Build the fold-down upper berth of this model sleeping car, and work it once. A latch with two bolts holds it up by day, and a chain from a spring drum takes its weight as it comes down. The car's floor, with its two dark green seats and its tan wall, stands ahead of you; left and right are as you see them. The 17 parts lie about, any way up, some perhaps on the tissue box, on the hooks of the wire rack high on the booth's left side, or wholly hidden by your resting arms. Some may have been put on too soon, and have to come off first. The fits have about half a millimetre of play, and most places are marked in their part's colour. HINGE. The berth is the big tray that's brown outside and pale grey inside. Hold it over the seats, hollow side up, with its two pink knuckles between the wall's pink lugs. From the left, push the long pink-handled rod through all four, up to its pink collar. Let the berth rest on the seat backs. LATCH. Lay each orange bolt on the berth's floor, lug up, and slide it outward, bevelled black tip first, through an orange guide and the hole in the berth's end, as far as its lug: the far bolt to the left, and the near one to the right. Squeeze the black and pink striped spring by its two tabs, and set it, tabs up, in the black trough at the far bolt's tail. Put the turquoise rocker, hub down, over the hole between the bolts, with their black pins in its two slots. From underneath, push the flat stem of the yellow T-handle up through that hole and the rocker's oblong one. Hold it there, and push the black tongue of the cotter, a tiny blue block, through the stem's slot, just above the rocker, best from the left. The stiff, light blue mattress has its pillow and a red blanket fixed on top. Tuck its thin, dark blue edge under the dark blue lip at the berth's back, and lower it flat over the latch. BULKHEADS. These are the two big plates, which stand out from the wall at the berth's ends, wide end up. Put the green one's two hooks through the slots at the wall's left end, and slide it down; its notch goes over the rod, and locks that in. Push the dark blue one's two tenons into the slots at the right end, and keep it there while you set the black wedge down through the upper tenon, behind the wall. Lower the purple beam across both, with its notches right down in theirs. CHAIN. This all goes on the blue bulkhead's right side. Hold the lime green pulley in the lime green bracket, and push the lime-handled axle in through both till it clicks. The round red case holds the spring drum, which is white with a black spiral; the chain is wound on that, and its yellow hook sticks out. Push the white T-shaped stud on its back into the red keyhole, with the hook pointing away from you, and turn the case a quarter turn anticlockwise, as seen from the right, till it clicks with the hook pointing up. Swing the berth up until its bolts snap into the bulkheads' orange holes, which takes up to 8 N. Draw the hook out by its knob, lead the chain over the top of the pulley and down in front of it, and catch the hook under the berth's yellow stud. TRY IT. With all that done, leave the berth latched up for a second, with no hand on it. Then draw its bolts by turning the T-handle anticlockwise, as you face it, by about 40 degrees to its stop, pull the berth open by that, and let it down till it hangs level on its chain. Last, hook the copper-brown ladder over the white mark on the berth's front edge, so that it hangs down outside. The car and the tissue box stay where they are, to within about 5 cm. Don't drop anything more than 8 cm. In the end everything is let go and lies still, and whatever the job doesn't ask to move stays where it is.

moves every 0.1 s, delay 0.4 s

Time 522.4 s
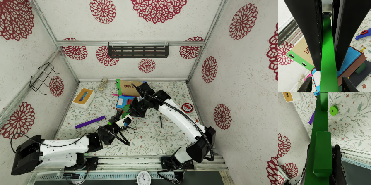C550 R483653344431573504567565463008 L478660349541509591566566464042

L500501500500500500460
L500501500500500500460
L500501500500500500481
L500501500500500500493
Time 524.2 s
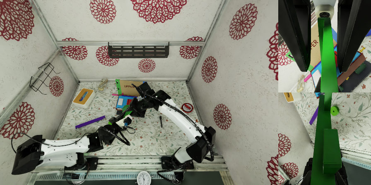C550 R483653344431572504566565464028 L479661349542509591566566463008

R523476497
R526469497
R519477495
R512488492
R506498492498497499500
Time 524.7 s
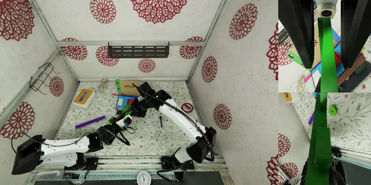C550 R485652344432573504567565463028 L479661349542509591566566463008

R503499495
R502498497
R502497498
R501497499
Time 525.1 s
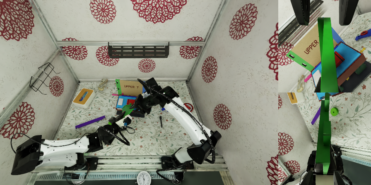C550 R490645344431572505566566464028 L478660349542508591566566464008

R501497500
hold
hold
hold
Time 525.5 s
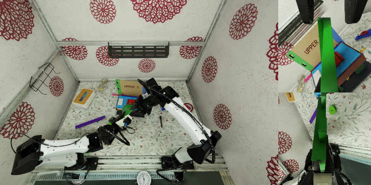C550 R491645343431573504567565464028 L478660349542508591566566464008

hold
hold
hold
hold
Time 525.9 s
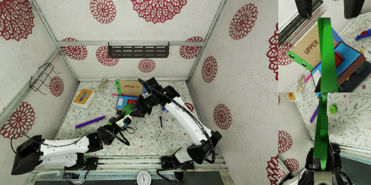C550 R491645343431572503567565465028 L478660349542508591566566464008

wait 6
R499504506505499499500 L486495500497498498493
R498506510510498498500 L472490500495496495493
R497509514515497497500 L460486500493495492493
R498510512512498497500 L469495501493496495493
R498511513515498496500 L471505506489495496493
R498511514518497496500 L471512510486495496493
R497511514519496496500 L470509511486494495493
R497509516523495496500 L470501516486493490493
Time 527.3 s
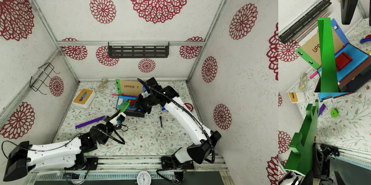C550 R490646345431573507568567470028 L470653349539505592573559466008

R496507519527495496500 L474498521486492486493
R496508521530494496500 L475500528485490484493
R495507523531494496500 L478502530485490482493
R495506525532494496500 L486506534485491481493
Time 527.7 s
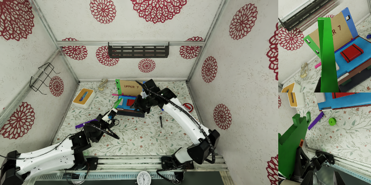C550 R490650349434574514571567480028 L459654352532512594579551466008

R494505526533494496500 L491508537485491480493
R494504526534494496500 L500510539487491480493
R494502526534494496500 L505510540489491480493
R493500526534494496500 L510508537492492481493
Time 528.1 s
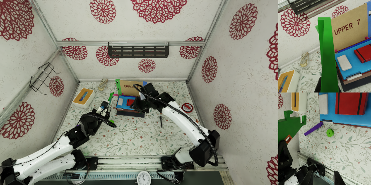C550 R489655354436573525575566500028 L449654361522520596590534472008

R493498527534494497500 L511503534495492483493
R493498526535494497500 L512497532499493485493
R493497526535494497500 L513494531501494488493
R493495526535494497500 L514493531502496491493
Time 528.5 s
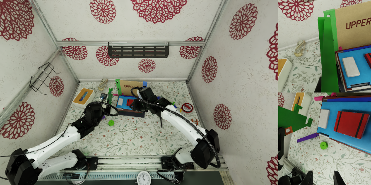C550 R488661360438568539578559521028 L447661373515532593596516479008

R492493526535494498500 L515494530503497493493
R491496526535494498500 L510491523503498495493
R492500526534494497500 L505489515503498496493
R494498519525496498500 L501487509503498496493
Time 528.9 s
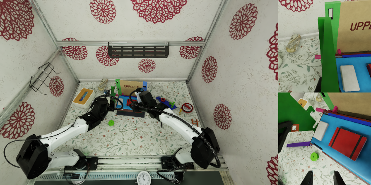C550 R487667367438560551579546541028 L451666381513536592599505484008

R495494518524497499500 L500487508503498497493
R497491518523498500500 L500489508503498497493
R498496518522499499500 L500489508503498498493
R500499513516500499500 L500491507502499498493
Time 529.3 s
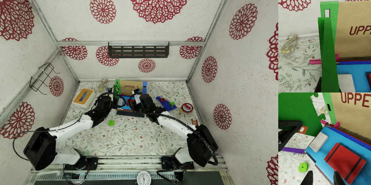C550 R485670372435547560576529559028 L454667386513536592599502485008

R500498511515500500500 L500496504
R501496510515500500500
R501498511514500500500 L500503500
R501501510514500500500 L500502500
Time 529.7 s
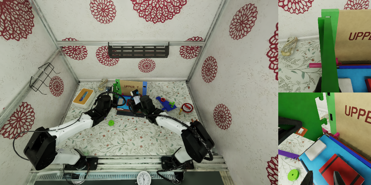C550 R483670377433538564573516566028 L455664387514534593599501485008

R501501509513500500500
R501500506511500500500
R501497504508500501500
R501495502506501501500
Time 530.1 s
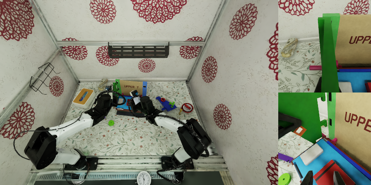C550 R482671380432531567572508569028 L455664388513533593599500486008

R502497501504501502500
R502499500502501501500
R502500500
R503502500
